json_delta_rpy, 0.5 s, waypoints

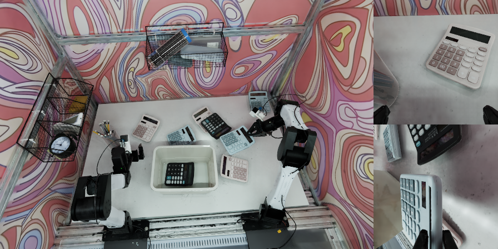R 382 -303 121, 3 71 -71, 15 -70 -70, 12. L 382 304 79, 90 0 -44, -1 -100 -2, 95. Camera -128 24 997, 56 -2 -83, -6 -100 -2

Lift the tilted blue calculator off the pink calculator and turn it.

{"right": {"position": {"x": -35.7, "y": -30.3, "z": 44.1}, "rotation": {"roll": -23.8, "pitch": -11.9, "yaw": 26.8}, "grip": 0.00}, "left": {"position": {"x": 0.2, "y": 0.1, "z": 0.3}}}
